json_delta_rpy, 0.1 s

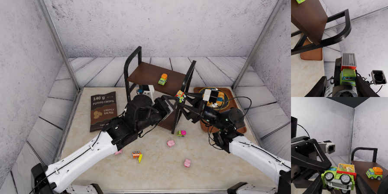R 288 -60 397, 36 87 34, 91 -41 6, 50. L 272 -23 394, 62 -77 -17, -14 -32 94, 45. Camera -147 86 893, 67 0 -74, -1 -100 0

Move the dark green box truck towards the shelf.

{"right": {"position": {"x": 0.9, "y": -0.3, "z": 0.4}, "rotation": {"roll": 0.3, "pitch": 0.0, "yaw": -0.1}, "grip": 0.45}, "left": {"grip": 0.43}}
